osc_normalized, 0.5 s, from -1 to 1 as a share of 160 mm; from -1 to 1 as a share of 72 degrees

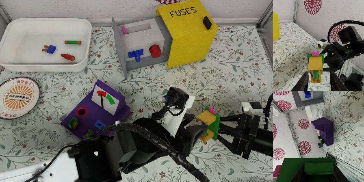R 199 -209 180, 45 84 -30, -32 -16 -93, 40. L 180 -130 258, 45 -85 -26, -77 -52 37, 36. Camera 15 5 708, 49 -1 -87, -1 -100 0

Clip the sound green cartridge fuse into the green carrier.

[0.005, -0.007, -0.007, 0.001, 0.001, 0.001, 1.00, -0.011, 0.007, -0.030, 0.007, 0.005, -0.001, 0.25]
